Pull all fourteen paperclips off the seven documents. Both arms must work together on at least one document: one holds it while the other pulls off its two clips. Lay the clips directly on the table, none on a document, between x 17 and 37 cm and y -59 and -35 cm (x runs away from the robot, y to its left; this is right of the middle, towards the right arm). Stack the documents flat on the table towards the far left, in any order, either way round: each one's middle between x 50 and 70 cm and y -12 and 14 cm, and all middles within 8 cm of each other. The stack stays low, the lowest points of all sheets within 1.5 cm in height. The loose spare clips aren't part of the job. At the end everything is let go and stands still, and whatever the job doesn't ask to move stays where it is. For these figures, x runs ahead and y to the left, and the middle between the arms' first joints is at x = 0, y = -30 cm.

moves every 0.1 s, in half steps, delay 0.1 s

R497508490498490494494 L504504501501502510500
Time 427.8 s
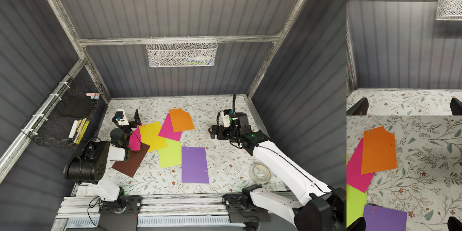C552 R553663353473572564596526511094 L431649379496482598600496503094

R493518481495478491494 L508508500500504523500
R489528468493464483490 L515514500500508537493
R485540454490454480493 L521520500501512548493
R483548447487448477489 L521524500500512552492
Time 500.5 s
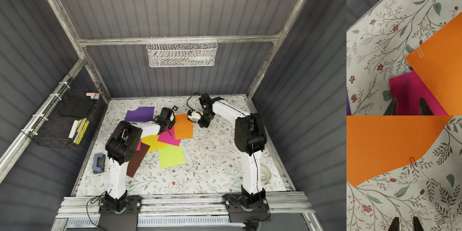C552 R538693380486598510544497590017 L486694396514565575581536454027

R457502516489440499500 L473420514557534526500
R459514511489446499500 L475420509555536526500
R462526506487452499500 L477420508555536526500
R463538502487460499500 L477420506555536526500
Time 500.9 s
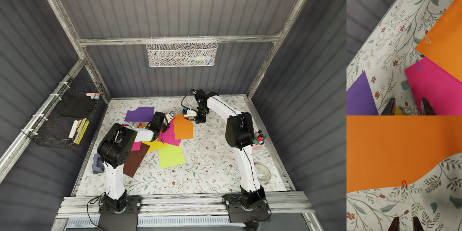C552 R532694387485599507520496598017 L479692392518554582566555449030

R463546502487464499500 L479420506555536526500
R473532493489474499500 L480422501555538526506
R483516484490482501500 L479422500555538526506
R490500478490490501500 L479422498555538526506
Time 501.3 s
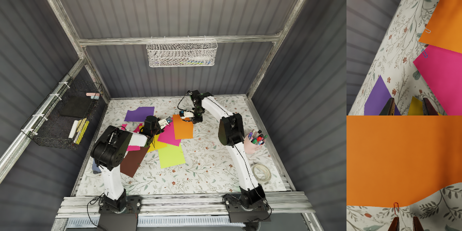C552 R528700390486599503506498600017 L473690389526544586548571449034

R491494482492492502500 L481422497555538526500
R489496484495494504500 L481424493555540528500
R489500484492494502500 L481424491555540528500
R491502484494496502500 L480428489554540529500
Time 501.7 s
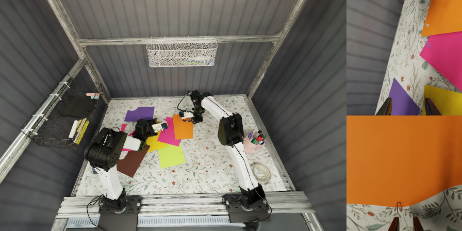C552 R528700390486599502504499600017 L467687385536534587528585455038

R492502488494498502500 L482430488552540529500
R496502493 L492436494543532521500
R501502496 L496440493540528518507
L498448492538526517507
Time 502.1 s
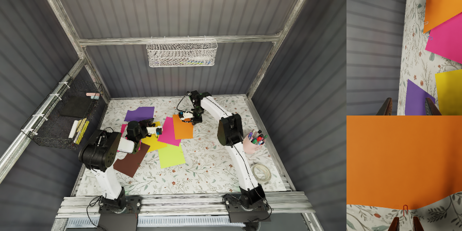C552 R527700388485599499502502600017 L462684382546526585511593465040

L493452491533522516500
R501502504 L490454494531520514500
R501502504 L496456499527516509500
R501500504 L496458499525514510500
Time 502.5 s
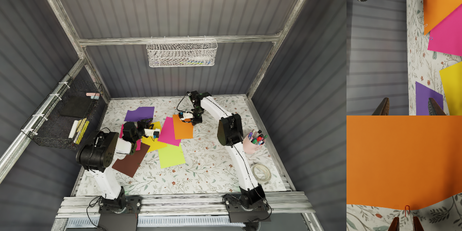C552 R527700387485599498502502600017 L460682380553522582501596473045

R501498504 L495464497525514510500
R501498504 L491466496524514510500
R501498504 L491464498523512508500
R501498504 L496466501520508505500
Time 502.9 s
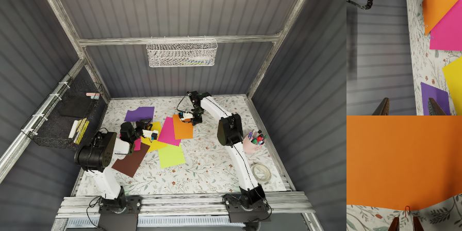C552 R527700387485599498502502600017 L459681379556520580495598479045

R501498504 L501466504518506503500
R501498504 L502470506515504502500
R501498504 L500470508513502501500
L500470508512502499500
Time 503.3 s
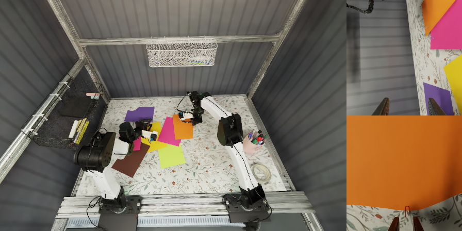C552 R527700387485599498502502600017 L459680378558519579493598482045

L498472509512502499500
L498478509508500500500
L498484507
L500490506
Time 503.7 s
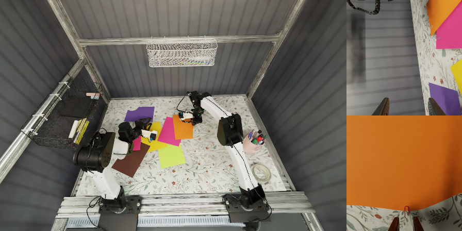C552 R527700388485599498502502600017 L458677379559515579493599486045

L499496504
hold
L500504500
L500504500
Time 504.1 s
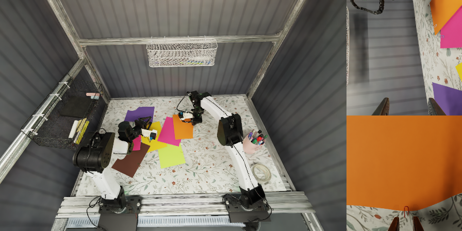C552 R527700388485599498502502600017 L458676380559514580493599488045

L500504500
L500504500
L500504500
L500504500
L500504500
L500504500
R498506501 L500504500
R496514501500502500500 L500504500
R496512501
R499512498
R501518496
R500524494
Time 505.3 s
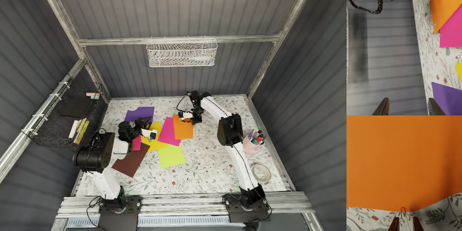C552 R526700389484599500502500600017 L458676380558515580493599487045

R502528493
R502532491
R502532491
R502534491
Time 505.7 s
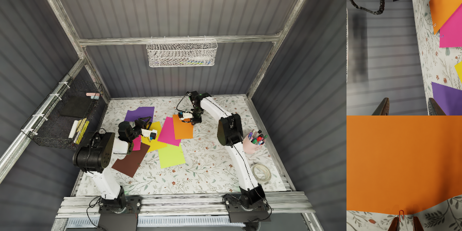C552 R526701389484599501503500600017 L458676380558515580493599487045

R503534489
R503534489
R503532489
R504528491
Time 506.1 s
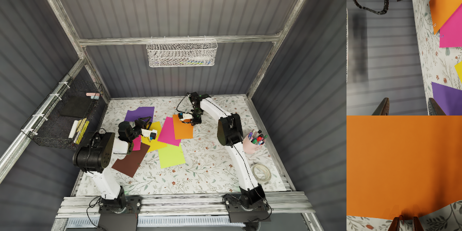C552 R526703389484599501503500600017 L458676380558515580493599487045

R502522491
R502522491
R503522489495502497495
R503522489495502497495
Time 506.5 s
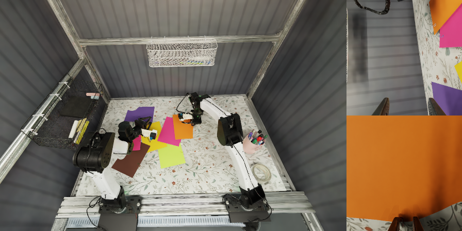C552 R526704389484599501503500600016 L458676380558515580493599487045

R504520491495500497494
R504520491495500497495
R504520493
R503518495
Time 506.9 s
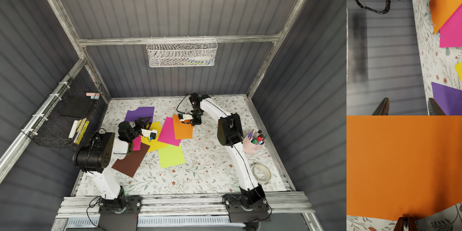C552 R526704388483599499503501600007 L458676380558515580493599487045

R503518497
R503518497
R503518497
R503518497499500496495
R503516497499500496495
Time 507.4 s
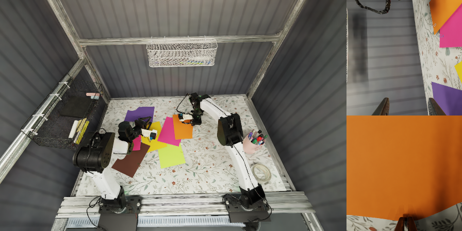C552 R526704388483599499503502600003 L458676380558515580493599487045

R503518497
R503516497
R503516497
R503516497499500496506
R503516497
R503518497
R503518497
R503516497
R503516497
R503516497
R503516497
R503518497
R505518496
R503512497499500496517
R503508497499500496517
R505510496497500497511
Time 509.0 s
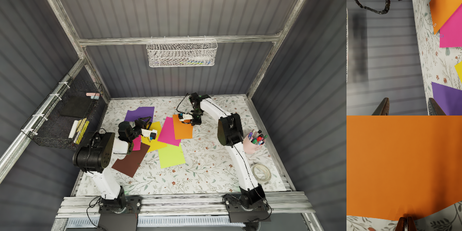C552 R526704389483599501504500600011 L458676380558515580493599487045

R505512486493498496500
R505514486493498496500
R503518487493498496500
R503518487493500496500
R505520486493500496500
R505518486493500496500
R505520486493498496500
R505520486493498496500
R505518486493498496500
R503518487493498496500
R505518486493498496500
R503518487493500496500
R503518487495500495500
R505518486495498495500
R505518486495498495500
R503518487495498495500
R503518487495498497500
R503518487493498496500
R503508489495498495500
R504496491495500495500
R505496495495500497500
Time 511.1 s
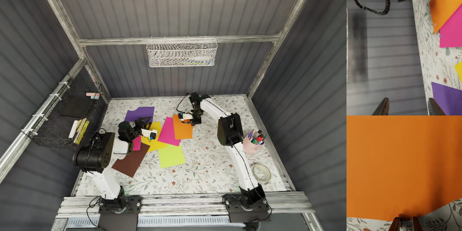C552 R526704390483599502504499600016 L458676380558515580493599487045

R503494497495498497500
R503500497
R503504497
R503508497
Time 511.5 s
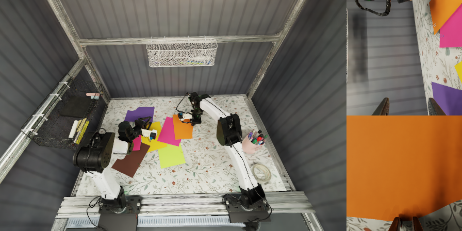C552 R526704390484599500504500600016 L458676380558515580493599487045

R503514497
R503518497
R503524497
R503528497
R503528497
R503528497
R503528497497500497495
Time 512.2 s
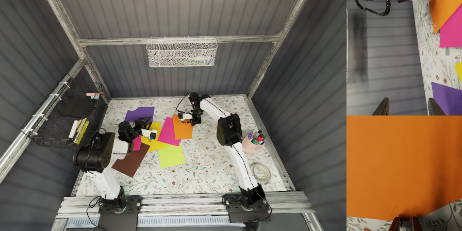C552 R526704390484599501504500600016 L458676380558515580493599487045

R505528495497500497495
R505528496497500497494
R504528499498498499495
R504528499
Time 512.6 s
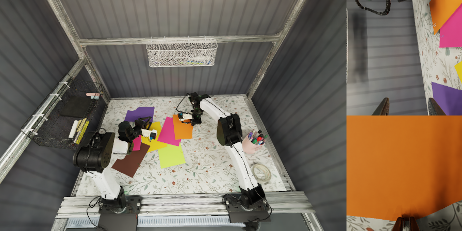C552 R526704389483599499504502600008 L458676380558515580493599487045

R503528503
R504528505
R504528505
R504528505
R504526505501500498495
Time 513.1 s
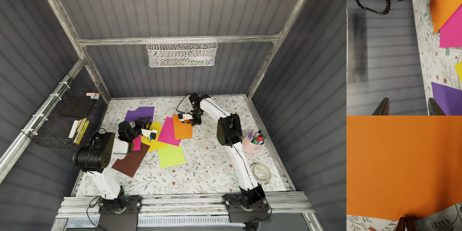C552 R526704388483599498504502600005 L458676380558515580493599487045

R504526505501500498495
R504526505
R504526505
R504526505
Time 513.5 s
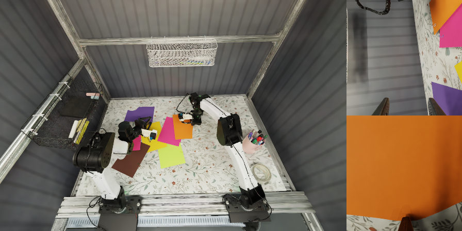C552 R526704388483599498504502600000 L458676380558515580493599487045

R504526505501500498506
R504526505
R504526505
R504526505
R504526505
R504526505
R504526505
R504526505
R504526505
R504526505
R504508505
R504492505
R502484499501498498519
R499476496501500498519
R498478494501500498512
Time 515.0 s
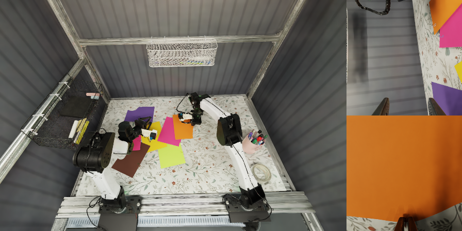C552 R526704389484599499504502600012 L458676380558515580493599487045

R497478490
R498478492
R496476495
R496476495
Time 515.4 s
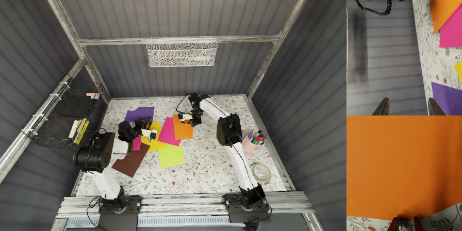C552 R526704388485599499504502600018 L458676380558515580493599487045

R498476494
R496476495
R498478494
R498478494
R498478494
R498480499
R498480507
R495480514507500504500
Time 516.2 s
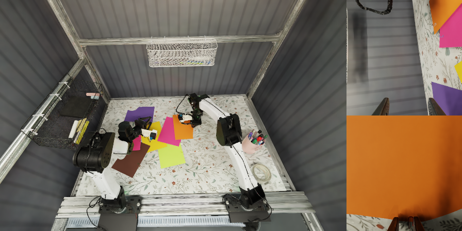C552 R526704386487599496503505600018 L458676380558515580493599487045

R497482518507500504500
R496488516507500504500
R495492514505500505500
R497494513505500503500
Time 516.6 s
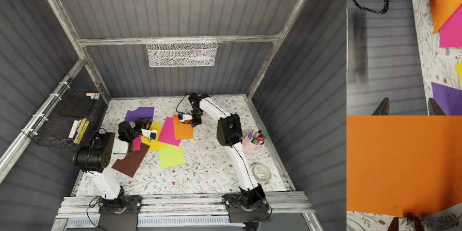C552 R526702386486599497503504600018 L458676380558515580493599487045

R497494513
R497496511
R498500507
R500506500
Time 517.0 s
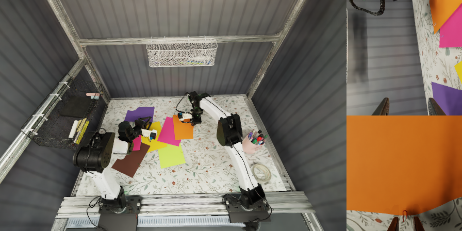C552 R526701388485599499503501600018 L458676380558515580493599487045

R502506499
R501508498
R501508498
R499506496
R501508498
R501506498
R501506498
R501506498
R503508495498496501500
R505510495
R506512492500492500500
R506508492500492500500
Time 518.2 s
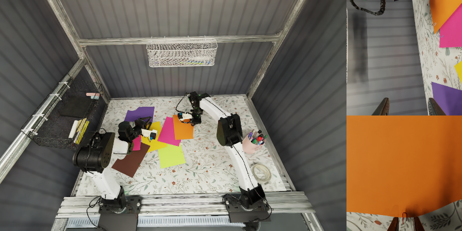C552 R525702387485599498502502600018 L458676380558515580493599487045

R505504496502494499500
R504496505504496501500
R504500505
R503504503
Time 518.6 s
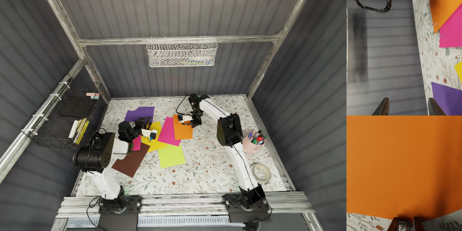C552 R526704386486599497500503600018 L458676380558515580493599487045

R501510504
R502514506
R501518504
R503522503
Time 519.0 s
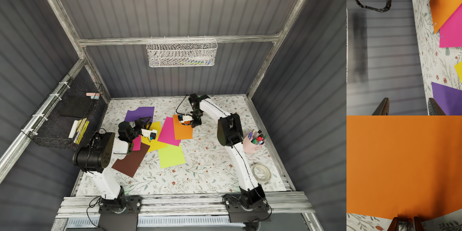C552 R526704386485599497499503600018 L458676380558515580493599487045

R503522503
R502524501
R502524501
R502522501
